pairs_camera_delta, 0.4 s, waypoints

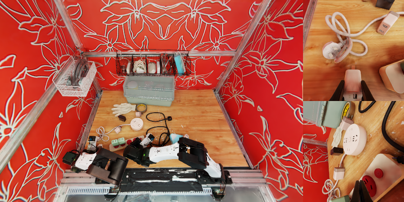R -98 262 849, -22 -33 92, 53 75 40, 0. L -355 314 828, 4 -12 99, 100 2 -4, 25. Camera 883, -1 -64 -77

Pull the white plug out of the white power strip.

L: position x=-1 y=+7 z=+11 rotation rx=+2.2 ry=-0.2 rz=-0.2 grip=-13
